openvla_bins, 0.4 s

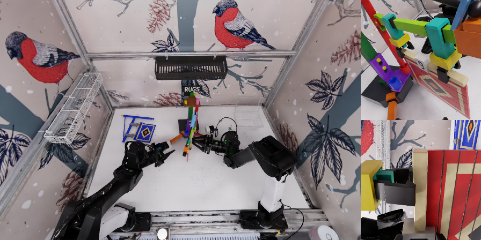R 73 110 850, -96 -19 18, 2 62 78, 25. L -46 136 785, 79 -28 55, 48 83 -28, 28. Camera 876, -1 -65 -76

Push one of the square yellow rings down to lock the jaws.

128 124 124 126 128 128 0 128 128 128 128 128 128 81
